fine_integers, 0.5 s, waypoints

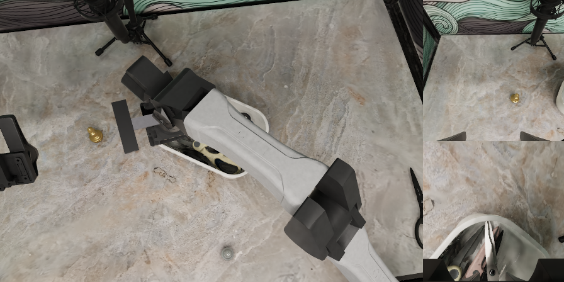R 431 16 62, 28 16 -95, 95 13 30, 35. L 336 302 215, 74 1 -67, 0 -100 -1, 74. Camera 139 6 735, 33 -5 -94, -14 -99 0
43089,1577,6248,19458,22817,4621,3511,33576,30219,21501,-28606,94,-12738,7390

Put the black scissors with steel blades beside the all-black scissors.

43575,554,4005,19637,22079,4375,3489,33568,30218,21472,-28606,94,-12738,7390
